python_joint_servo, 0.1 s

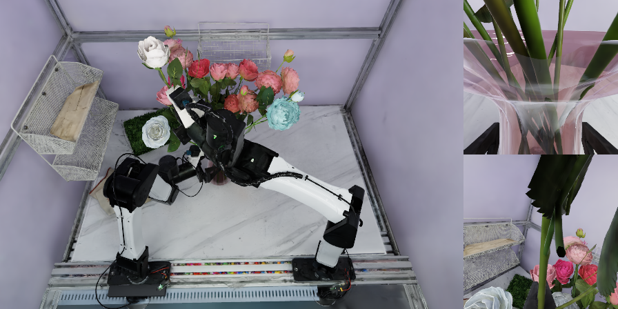R joints 65 97 109 -6 25 -16, 282 125 517, 77 63 8, 60 -77 22, 1. L joints -18 116 37 79 47 1, 370 51 133, 42 -91 -1, -91 -42 0, 77. Camera -194 -6 994, 56 0 -83, -2 -100 -1
right.servo_j([1.132, 1.689, 1.898, -0.102, 0.442, -0.271])
right.gripper.move(0.001)
left.servo_j([-0.315, 2.025, 0.644, 1.372, 0.813, 0.012])
left.gripper.move(0.077)

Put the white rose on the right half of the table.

right.servo_j([1.169, 1.497, 1.752, -0.130, 0.510, -0.172])
right.gripper.move(0.000)
left.gripper.move(0.069)
